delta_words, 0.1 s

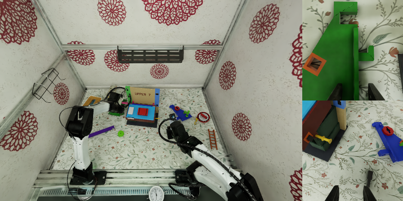R 127 745 396, -16 63 76, 97 -5 24, 30. L -250 856 613, 15 87 47, 97 -5 -23, 33. Camera 879, 0 77 64, 100 0 0

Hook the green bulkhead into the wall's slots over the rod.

R right 0 tipaway 0 open 1 L right 2 away 3 tipaway 0 close 1
